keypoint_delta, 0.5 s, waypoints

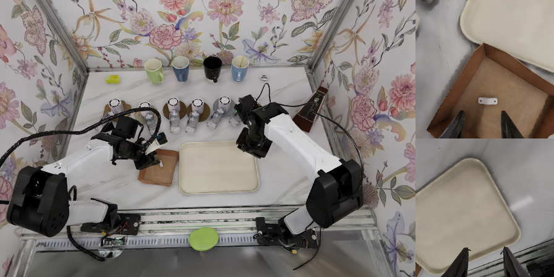R 151 743 377, 1 100 9, 88 3 -48, 39. L -199 824 392, 47 86 20, 41 -2 -91, 36. Camera 878, 0 87 50, 100 0 0

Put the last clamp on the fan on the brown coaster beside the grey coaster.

R505499487485498496494501494 L501499496509494501517494495
